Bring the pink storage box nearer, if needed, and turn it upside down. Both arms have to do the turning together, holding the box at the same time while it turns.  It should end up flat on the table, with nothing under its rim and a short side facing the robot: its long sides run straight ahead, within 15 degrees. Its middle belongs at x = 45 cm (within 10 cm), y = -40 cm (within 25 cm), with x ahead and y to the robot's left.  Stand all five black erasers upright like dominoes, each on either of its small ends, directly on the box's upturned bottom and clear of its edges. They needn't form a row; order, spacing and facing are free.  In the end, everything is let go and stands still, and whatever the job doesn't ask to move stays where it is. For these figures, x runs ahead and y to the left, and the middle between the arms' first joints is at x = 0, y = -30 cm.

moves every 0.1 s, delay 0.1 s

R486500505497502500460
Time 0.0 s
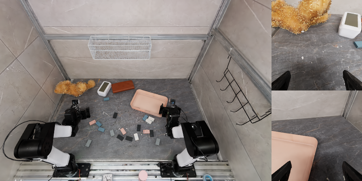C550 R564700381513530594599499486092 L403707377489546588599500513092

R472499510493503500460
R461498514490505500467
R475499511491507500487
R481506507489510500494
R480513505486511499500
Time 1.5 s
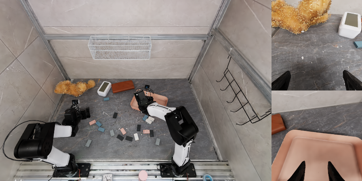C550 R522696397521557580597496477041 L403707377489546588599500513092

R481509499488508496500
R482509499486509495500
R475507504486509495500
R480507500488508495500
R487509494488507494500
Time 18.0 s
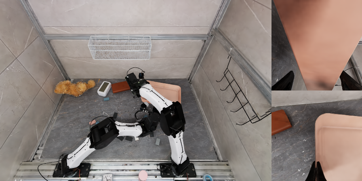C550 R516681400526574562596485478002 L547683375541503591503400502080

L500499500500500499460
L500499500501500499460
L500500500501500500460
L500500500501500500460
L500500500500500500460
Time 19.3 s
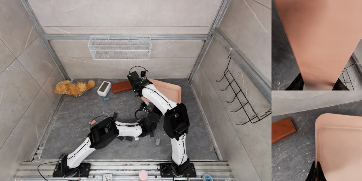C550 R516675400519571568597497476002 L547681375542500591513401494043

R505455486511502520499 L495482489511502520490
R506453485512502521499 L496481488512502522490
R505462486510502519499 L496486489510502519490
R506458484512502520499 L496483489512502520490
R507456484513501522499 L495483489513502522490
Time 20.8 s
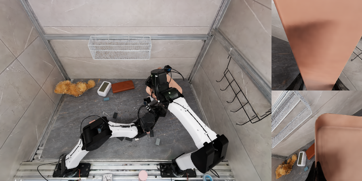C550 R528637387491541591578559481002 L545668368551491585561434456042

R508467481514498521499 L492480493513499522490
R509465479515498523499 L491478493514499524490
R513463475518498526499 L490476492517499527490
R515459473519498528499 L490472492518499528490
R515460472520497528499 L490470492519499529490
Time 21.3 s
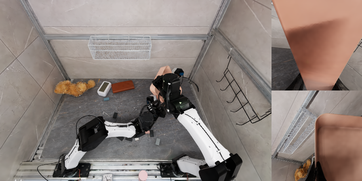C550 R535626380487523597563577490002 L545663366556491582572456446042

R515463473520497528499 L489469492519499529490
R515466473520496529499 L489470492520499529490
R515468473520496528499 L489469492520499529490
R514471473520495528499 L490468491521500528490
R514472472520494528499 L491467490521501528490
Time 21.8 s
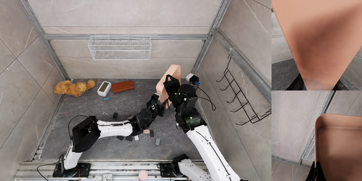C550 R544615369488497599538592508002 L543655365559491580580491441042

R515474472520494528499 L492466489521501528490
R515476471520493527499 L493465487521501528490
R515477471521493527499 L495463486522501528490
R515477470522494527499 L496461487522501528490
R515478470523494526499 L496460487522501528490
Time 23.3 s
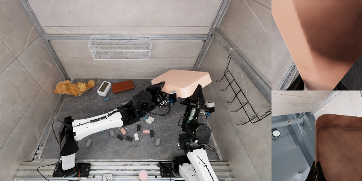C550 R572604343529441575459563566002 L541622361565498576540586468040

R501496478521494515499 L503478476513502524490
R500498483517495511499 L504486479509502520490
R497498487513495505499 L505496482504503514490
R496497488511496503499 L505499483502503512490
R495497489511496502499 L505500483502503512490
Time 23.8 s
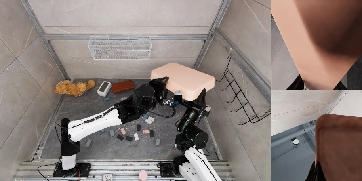C550 R575605338542437565447540574002 L541612358564501577519597483040

R495497489511496503499 L505500483502502512490
R495497489511496502499 L505500483502502512490
R495497489511496502499 L505501483501502512490
R496497489510497501499 L506502483501502511490
R494496491509497499499 L505505485499502509490
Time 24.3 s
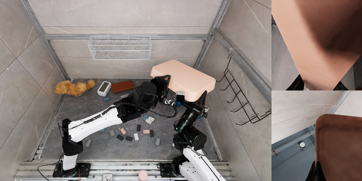C550 R576606336549437560443529577002 L542607356564502577508599490040

R493495492507497496499 L504509486498502506490
R493495493506497495499 L504511486497502505490
R493494493506497494499 L504512487496502504490
R493494493506497494499 L504511487496502504490
R492494494505497494499 L504511487496502504490
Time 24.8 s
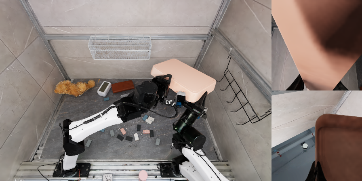C550 R577606336552437559442525578002 L542606356564503577505600492040

R491493496504496494499 L503511489496502503490
R491491497504496494499 L502510490496502503490
R491491498503497494498 L502508492496502502490
R490491499503496494498 L502507493497502502490
R491492499503496494498 L502506494498502502490
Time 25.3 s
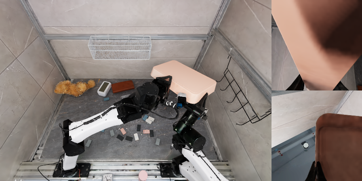C550 R577607334552437557443524578003 L542607354564504577505599490040

R492492500503496495498 L502506495499503503490
R492493500503496495498 L502505495499503503490
R492494501503496496498 L503507496499503503490
R493495501502496496498 L504507496499503503490
R494496501502497497498 L506508496500503503490
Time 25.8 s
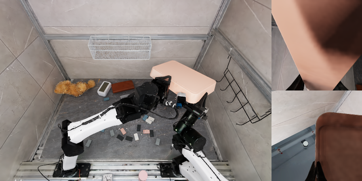C550 R576606334549434557443525578003 L541606354563505577505599490040

R496498501 L506509497500503503490
R497499501 L507509497500503503490
R498500501 L508510497500503503490
L508510497500503503490
R499500501 L508511498500503503490
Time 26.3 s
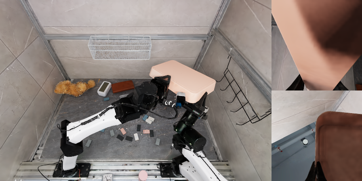C550 R575605334547432557443525578003 L540606353563505577506599489040

R499500501500499501540 L508511498500503503490
R499500501500499501540 L508511498500503503490
R504505504497501504528 L507505501
R507509506494503505500 L503500506505500503490
R508509506494504505500 L503501507505500503490
R508509506494504505500 L502501507505500503490
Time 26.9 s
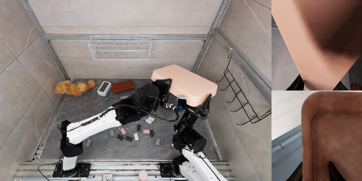C550 R573602333542427555440523576044 L542608351565509575505599485040

R509508505495504505500 L502501507504500503490
R509508504495504505500 L502502506503500502490
R510520498494504505500 L502502504
R511532492493504504500 L501501502
R511544489491504503500
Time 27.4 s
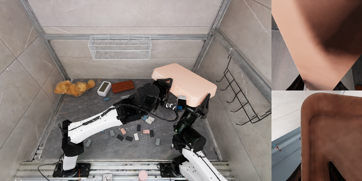C550 R574606334543431558440527576044 L543610352566508575500599489040

R511550489490505502500 L496494502499498496490
R508539494487508496500 L499482500500503492490
R506530501484511490500 L503472499502510489490
R504524506482512487500 L501469512503512488490
R501524511481511485500 L495472529504510487490
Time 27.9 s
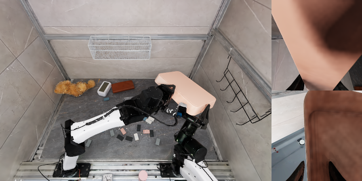C550 R576616329544435562443533576044 L548618349572517567488599488040

R498525514480510484500 L489475545505507487490
R497522513483508487500 L489473538505503486490
R496522513484507487500 L491477532505504487490
R499520509486508487500 L491480531506504488490
R500519506486509486500 L488485539506504489490
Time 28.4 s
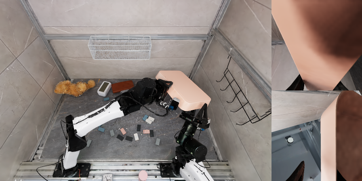C550 R575619332539439569455553572044 L547623361580518557486598488040

R502517505488509489500 L487483536506501490490
R505516503489510489500 L484489541506499491490
R508514500490511489500 L481495546507498493490
R510513498491512489500 L480502552507498495490
R512509495493513492500 L479500550507496496490
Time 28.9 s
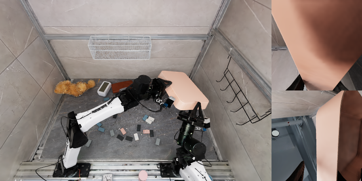C550 R571624336529444578467571563044 L548628366588515545488599489040

R514506493495514492500 L476506554507495498490
R517502490496515492500 L473513558507494500490
R518500488497516491500 L471520563507494501490
R521496486500516494500 L471520561507491502490
R522493484501516493500 L469527565506490504490
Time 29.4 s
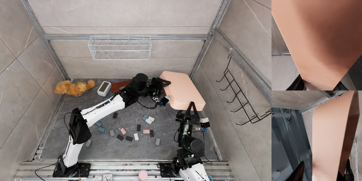C550 R567631340520454586481584550045 L549634371593512533490599491040

R525486481505516497500 L468521561506487505490
R525485480505517496500 L467529566506488506490
R527478477509517498500 L466523562506486506490
R528476477509518496500 L465531568507487507490
R530472475512519499500 L464527566507485507490
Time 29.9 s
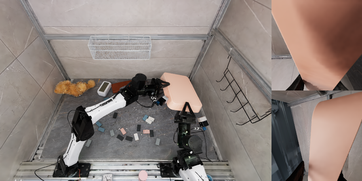C550 R565638343514464592491592538045 L550640375596512526490599492040

R531468474514519501500 L464524564507484507490
R532463471517519503500 L464520562507483508490
R533461470518519504500 L463518561507482508490
R534460470518519505500 L463518561506482508490
R534460470519519505500 L463518561506481508490
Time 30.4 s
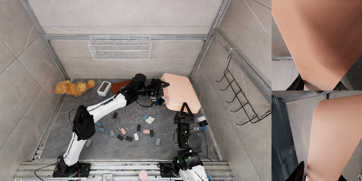C550 R564641344512467594496594533045 L550642376597511524490599493040

R534460470519519505500 L463517561506481508490
R534459470519519506500 L463517561506481508490
R534459470519519506500 L463518561506481508490
R534459470519519506500 L463517561506481508490
R534459470519519506500 L464517561506481508490
R535459470519519506500 L464517561506481508490
R535459470519519506500 L464517561506481508490
R500500500500500500500 L500500500500500500490
hold
R502497498 L498500504
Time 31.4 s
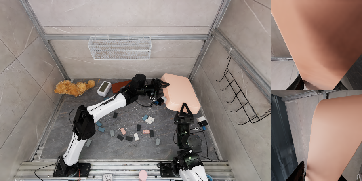C550 R564642344511468594497595532045 L550642376597512523490599492040

R505493497503502501500 L497498507
R506491496504503501500 L497496507
R506489495505503501500 L497495507501498498490
R506488495506503502500 L497494507501498498490
R506488495506503502500 L497494507501498498490
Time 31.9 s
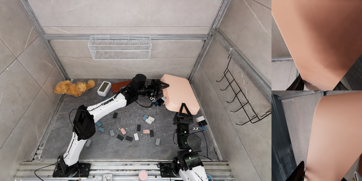C550 R563643344510471595497595530045 L550644376596514523488599492040

R506488494506503501537 L497494507501498498490
R505489492505503501537 L497495506501498498490
R504495492502503501520 L494494512501498498490
R503502493 L490491517501498498490
R504504495498503499500 L483493530502498498490
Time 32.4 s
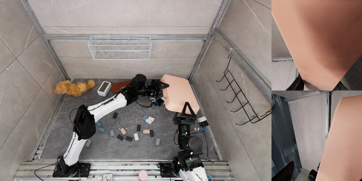C550 R563639342510464593495593536082 L550645376597513521488599491040

R505505497497504499500 L476494543502497498490
R505505499497504499500 L474495546502495499490
R505504498498504499500 L474502545503496502490
R506500497499504499500 L476509540504498506490
R505501498497502494500 L477518540504498507490
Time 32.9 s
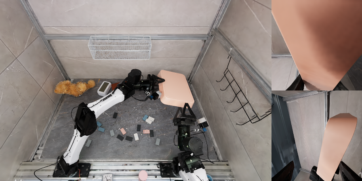C550 R564640341511465593495593536082 L544644388597511521490599493040

R502510504491500488500 L481517533504500505490
R499519508487498484500 L488507521505502501490
R492526511484495481500 L494503515506504500490
R488530512481492480500 L496504513507504499490
R487530512481491481500 L496505512507503499490
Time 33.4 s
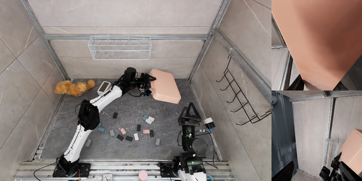C550 R567636339512464593507593535082 L535658404594520527481598494040

R488529511481491481500 L497513511505503500490
R487531512480491481500 L499516511506503499490
R488532512480491482500 L501516509506503499490
R489534513479491482500 L504517508505503499490
R491534512480491482500 L505518506505503499490
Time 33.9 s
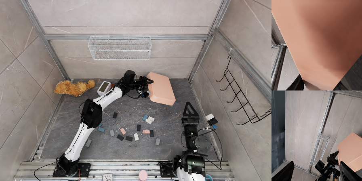C550 R567638340502473596527593525082 L532673411593525528476597496040

R491533511480492483500 L506516506505503499490
R491533510481492483500 L508516506504503499490
R492532509481492483500 L510515507504502498490
R494531508482493485500 L511511507504502497490
R496532507480494483500 L509509504504502496490
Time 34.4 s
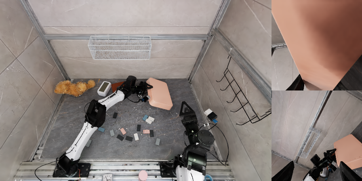C550 R566641342493487599547587515082 L533691414592530527470595495040

R495533507479493480500 L508506502505502496490
R497533507478493478500 L507499500505502495490
R498535506478493477500 L506499499504502496490
R498537505477493477500 L505497498503501496490
R497537503477493477500 L504495497502501497490
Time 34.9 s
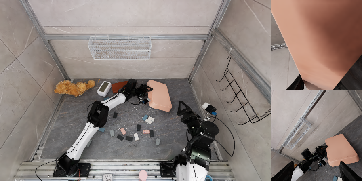C550 R566644345487506599569572504082 L534698416592528527471596498040

R498537502477493477500 L504494497501501497490
R499537501477494476500 L504493496
R500538501477495476500 L504492496
R501537500477496476500 L504492496
R503537499477497475500 L504492497
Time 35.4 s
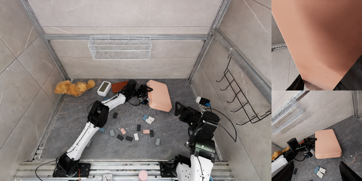C550 R565648347485527595588548500082 L534699416592527528472596500040

R505536498477497475500 L504492497
R506536497477498475500 L503492497
R507535496477498474500 L502492498
R507534495480499479500 L501493499
R508533495483500484500 L501493499
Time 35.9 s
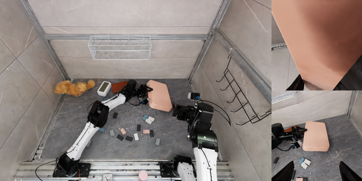C550 R565652349491546589598520499082 L535699416592526528473596498040

R508532494485501488500 L501493499
R505531495486500490500 L501494499
R504530496487500491500 L501494500
R503528496488500493500 L501494500
R503526494489500495500 L500495500
